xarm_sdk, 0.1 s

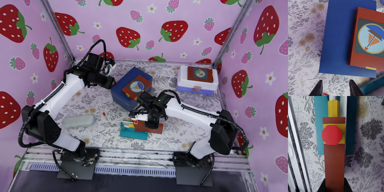R 147 -63 132, 3 20 -98, 99 -10 1, 20. L 343 153 229, 47 -33 -82, -47 -88 8, 37. Camera -194 -42 911, 56 1 -83, 4 -100 1
right.set_servo_cartesian([147.5, -62.5, 132.0, 179.6, -11.7, 84.3])
right.set_gripper_position(184)
left.set_servo_cartesian([343.0, 153.0, 228.6, 174.1, -34.6, -25.1])
left.set_gripper_position(344)

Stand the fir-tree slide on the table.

right.set_servo_cartesian([146.5, -60.8, 157.2, 179.7, -13.0, 84.3])
right.set_gripper_position(0)
left.set_servo_cartesian([330.4, 183.0, 243.8, 173.7, -37.8, -20.4])
left.set_gripper_position(351)
